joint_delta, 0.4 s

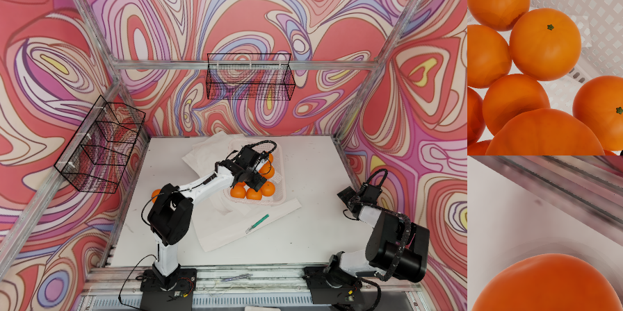R joints -29 83 30 4 0 30, 297 -474 39, 57 -33 -75, -76 -56 -33, 84. L joints -43 109 87 -31 0 8, 373 -31 137, 45 -40 -80, -74 -67 -8, 92. Camera -119 65 881, 63 -1 -77, -1 -100 0

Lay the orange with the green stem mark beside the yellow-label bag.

R499499504502497500501 L502505469534500503501
